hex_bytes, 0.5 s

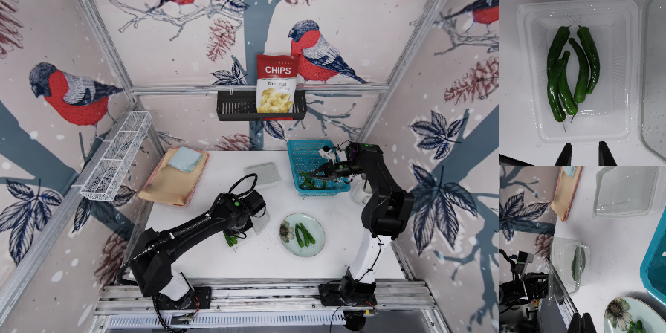R 263 673 510, -89 45 8, 46 86 23, 0. L -52 767 325, -8 97 24, 93 -2 36, 21. Camera 898, 0 77 64, 100 0 0

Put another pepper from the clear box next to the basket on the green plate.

800800800800800800FFF7FA7F48107FF7FE812C4B
